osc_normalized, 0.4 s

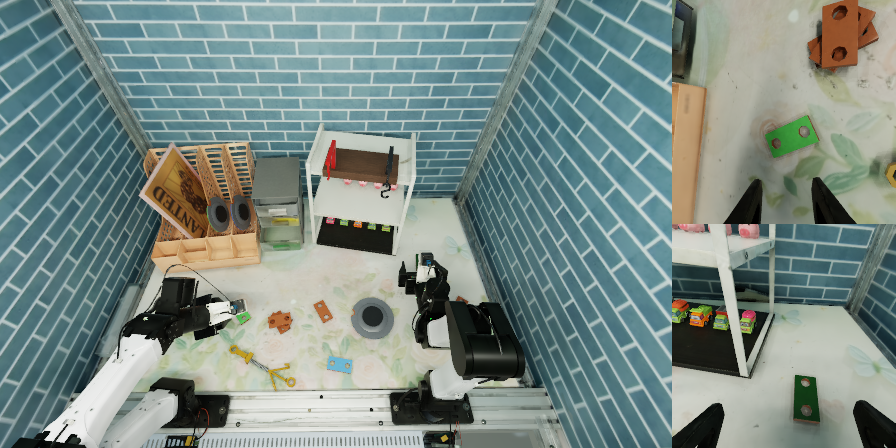R 362 -325 102, 97 -7 -22, -5 -99 9, 92. L 221 234 92, 47 -33 -82, -88 -25 -41, 36. Camera -128 -60 894, 64 -1 -77, -1 -100 1

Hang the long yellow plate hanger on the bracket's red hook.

[0.000, 0.000, 0.000, 0.000, 0.000, 0.000, -1.00, -0.249, -0.142, -0.025, 0.385, 0.275, -0.488, 0.23]
